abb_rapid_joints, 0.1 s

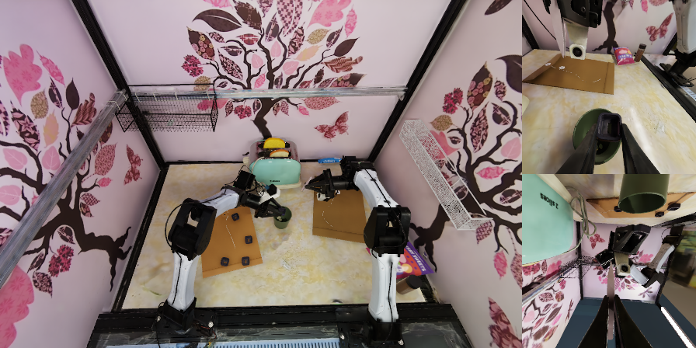R joints 4 137 125 -74 -82 91, 458 -104 220, -6 99 -15, -100 -7 -6, 9. L joints -19 123 85 -20 66 47, 393 8 124, -9 -93 -36, -99 4 13, 30. Camera -85 39 907, 65 5 -76, 8 -100 0
T_ROB_R: MoveAbsJ [4.2,137.0,124.7,-73.8,-81.5,90.7], vmax, fine, tool0;
T_ROB_R: g_MoveTo 9.0;
T_ROB_L: MoveAbsJ [-18.6,123.3,84.9,-19.8,66.0,46.9], vmax, fine, tool0;
T_ROB_L: g_MoveTo 30.2;

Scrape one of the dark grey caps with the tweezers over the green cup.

T_ROB_R: MoveAbsJ [1.7,136.8,123.4,-75.5,-80.4,92.4], vmax, fine, tool0;
T_ROB_R: g_MoveTo 0.0;
T_ROB_L: MoveAbsJ [-19.4,117.5,74.6,-2.6,60.2,31.1], vmax, fine, tool0;
T_ROB_L: g_MoveTo 19.6;
